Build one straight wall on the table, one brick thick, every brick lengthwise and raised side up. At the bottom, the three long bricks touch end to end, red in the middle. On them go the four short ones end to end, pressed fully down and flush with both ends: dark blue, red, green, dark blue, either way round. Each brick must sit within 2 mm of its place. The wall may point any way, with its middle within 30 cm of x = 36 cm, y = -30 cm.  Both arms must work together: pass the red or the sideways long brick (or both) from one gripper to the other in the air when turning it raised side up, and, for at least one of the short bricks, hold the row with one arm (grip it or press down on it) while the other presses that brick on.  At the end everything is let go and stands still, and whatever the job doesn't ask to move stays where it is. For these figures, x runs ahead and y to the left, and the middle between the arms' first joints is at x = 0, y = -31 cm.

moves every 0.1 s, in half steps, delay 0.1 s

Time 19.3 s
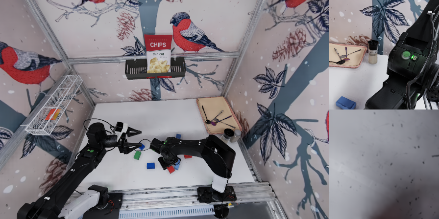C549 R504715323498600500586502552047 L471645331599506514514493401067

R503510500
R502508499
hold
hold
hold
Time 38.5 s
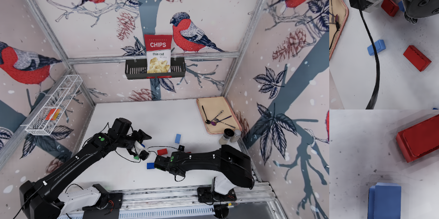C549 R517710318512594533595500468022 L476665334568568526452569445073

R463392519466472524490 L510476494519518486500
R452392521460452540490 L510482494512512487500
R435388519458434555490 L509482495509508489500
R422384520469418571490 L506484495506506489500
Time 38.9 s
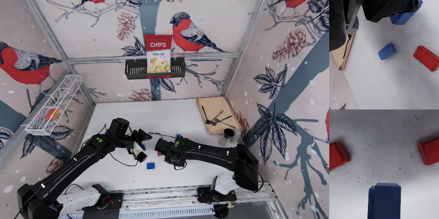C549 R512695322495598519596509475022 L477664334572565526450574455073

R410378522482410584490 L506484495505506490500
R414386516498414584490 L505486496505504490500
R418390515511422580490 L505492496503502495500
R431406515519438568490 L503498497
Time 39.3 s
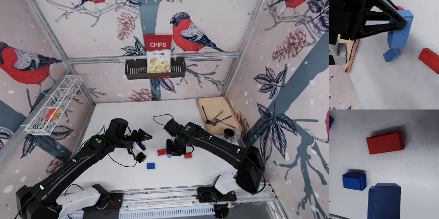C549 R506683326465594500594535499022 L477662333574562526452576457073

R442416516523452557490
R453432516521468543490
R462442517519480531490
R470448520517488525490
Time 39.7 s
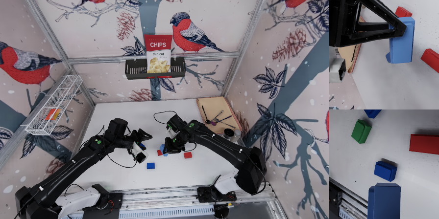C549 R500677325447584490582554519022 L478662333575560527453578459073

R474452522517492523490
R476452524515494521490
R476454524517496520490
R480460520514496517490
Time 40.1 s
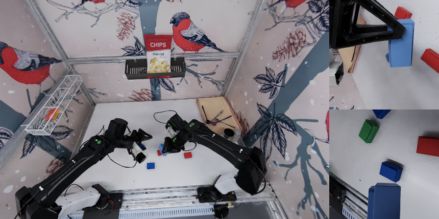C549 R498675326443582490578557523022 L478662333575560527453578459073

R486474512510498512490
R494488505504498505490
hold
hold
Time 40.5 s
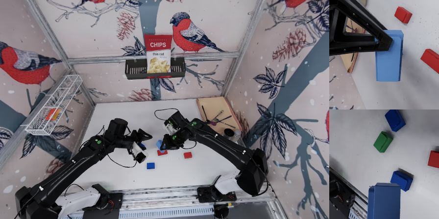C549 R496670328438578493574561528022 L478662333575560527453578458073

R501506502
R502506499
R502506499
R502506499
R502506499
R502506499
R502506499
R502504499
